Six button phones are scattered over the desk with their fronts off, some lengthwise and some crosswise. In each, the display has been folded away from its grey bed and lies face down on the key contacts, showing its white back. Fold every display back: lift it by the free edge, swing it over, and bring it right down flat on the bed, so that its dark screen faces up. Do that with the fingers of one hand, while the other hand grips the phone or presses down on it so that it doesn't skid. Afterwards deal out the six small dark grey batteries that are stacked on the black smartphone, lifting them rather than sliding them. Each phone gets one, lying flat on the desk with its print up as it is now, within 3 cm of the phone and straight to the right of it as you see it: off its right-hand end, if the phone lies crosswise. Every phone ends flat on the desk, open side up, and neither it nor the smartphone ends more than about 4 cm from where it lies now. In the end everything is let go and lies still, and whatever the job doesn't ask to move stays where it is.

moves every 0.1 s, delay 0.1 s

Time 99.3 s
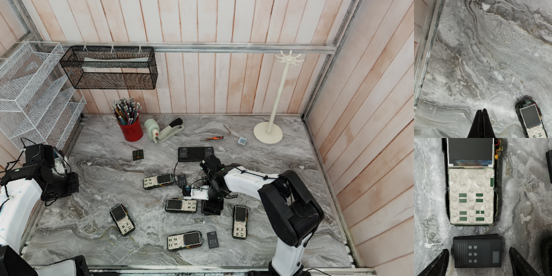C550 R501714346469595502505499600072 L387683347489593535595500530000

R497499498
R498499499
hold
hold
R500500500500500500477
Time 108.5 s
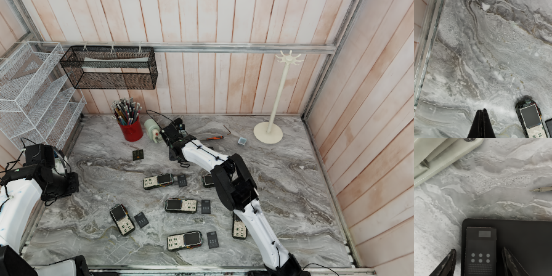C550 R476712405496584555600501505055 L387683347489593535595500530000

R501499505503502499500
R500499503
R499498502
R498498502
R498499501
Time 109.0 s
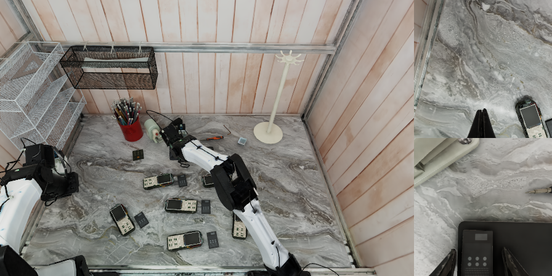C550 R477712406499583556600499504055 L387683347489593535595500530000

R498499501
R498499501
hold
hold
hold
hold
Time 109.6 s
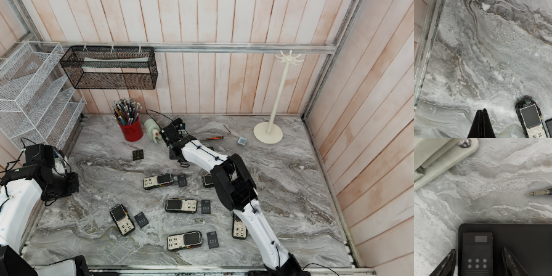C550 R477711407499582557600499503055 L387683347489593535595500530000

hold
R499500499499499500495
R500500499499499500495
R500500499499499500492
R500500499499499500492
R500500499499499500492
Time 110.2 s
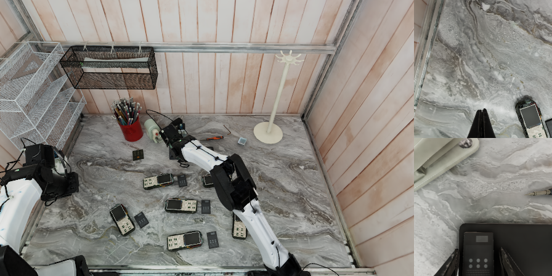C550 R477711407499582557600499503046 L387683347489593535595500530000

R500500499499499500492
R500500499499500500492
R500500499500500500492
R501500500500500500492
R501500500500500500492
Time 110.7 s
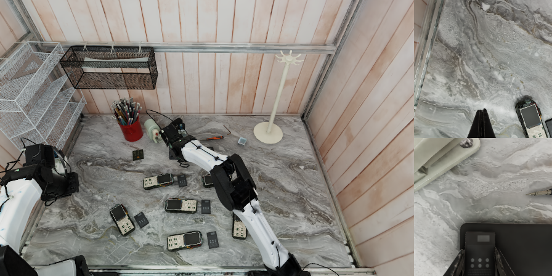C550 R477711407498582557600500503035 L387683347489593535595500530000

R501500499500500500495
R501500500500500500506
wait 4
R500484501502500501500
R499467502504500503500
R497460500503498504500
R495454498503495504500
